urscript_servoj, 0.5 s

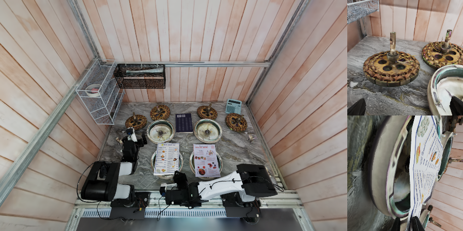R joints 94 98 53 -22 54 -31, 115 41 84, 78 27 -56, 51 23 83, 12. L joints -4 79 12 56 -9 -7, 357 303 121, 98 7 -21, 10 -99 9, 90. Camera -138 49 907, 64 1 -77, 0 -100 -2
servoj([1.6363, 1.7093, 0.9208, -0.3771, 0.9354, -0.5361]) # right
rq_move(221) # right
servoj([-0.0689, 1.3836, 0.2090, 0.9734, -0.1507, -0.1299]) # left
rq_move(0) # left

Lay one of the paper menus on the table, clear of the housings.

servoj([1.5646, 1.6248, 1.2333, -0.7303, 0.8339, -0.6007]) # right
rq_move(255) # right
servoj([-0.1482, 1.1838, 0.1960, 0.6834, -0.1981, -0.2315]) # left
rq_move(3) # left
